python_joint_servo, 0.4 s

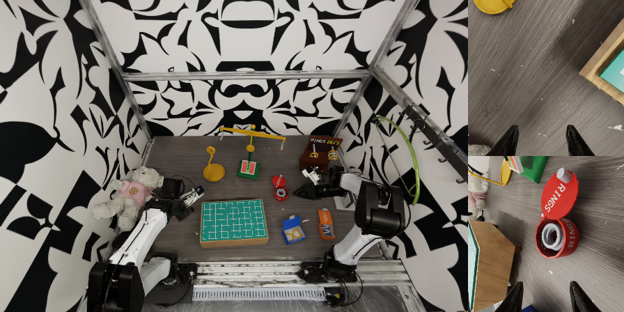R joints -13 101 55 -44 -54 -24, 307 -238 79, 18 78 -60, 28 -63 -73, 43. L joints -5 62 37 -37 4 47, 246 264 92, 42 -14 -90, -75 -61 -26, 45. Camera -123 63 903, 62 -1 -78, -1 -100 0
right.servo_j([-0.224, 1.756, 0.957, -0.766, -0.936, -0.425])
right.gripper.move(0.043)
left.servo_j([-0.091, 1.076, 0.638, -0.648, 0.068, 0.820])
left.gripper.move(0.045)

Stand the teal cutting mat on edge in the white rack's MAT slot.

right.servo_j([-0.173, 1.989, 1.129, -1.293, -1.126, -0.749])
right.gripper.move(0.042)
left.servo_j([-0.194, 1.109, 0.780, -1.005, 0.026, 1.044])
left.gripper.move(0.044)
